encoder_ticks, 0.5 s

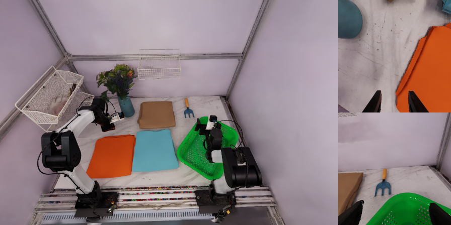R joints 0 85 18 62 1 6, 388 -303 160, 100 -2 -9, -2 -100 -9, 92. L joints 1 100 79 -49 8 66, 395 290 112, 31 -12 -94, -88 -42 -23, 37. Camera -137 -67 864, 65 -1 -76, -2 -100 0
2051,3012,2253,2751,2063,2113,92,2058,3189,2945,1488,2135,2797,37

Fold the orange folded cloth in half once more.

2051,3012,2253,2751,2063,2113,92,1995,3343,3186,1192,2047,2972,36
